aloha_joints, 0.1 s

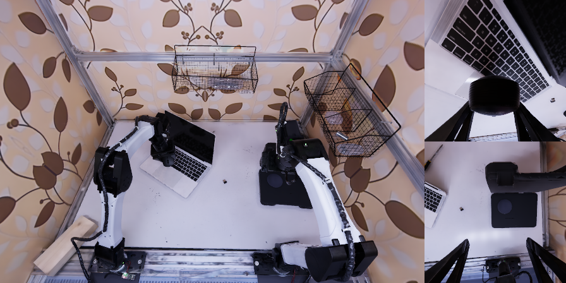R joints 8 75 84 -77 6 12, 275 -286 249, 39 -4 -92, -9 -100 1, 90. L joints -15 128 113 -72 9 -26, 426 169 78, 1 -14 -99, 18 -97 14, 57. Camera -130 -58 888, 63 2 -77, 1 -100 -1
[-0.264, 2.242, 1.969, -1.263, 0.149, -0.453, 0.61, 0.137, 1.311, 1.471, -1.342, 0.106, 0.204, 0.97]

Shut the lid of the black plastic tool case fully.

[-0.199, 2.364, 2.136, -1.566, 0.112, -0.483, 0.18, 0.135, 1.311, 1.470, -1.337, 0.107, 0.202, 0.97]
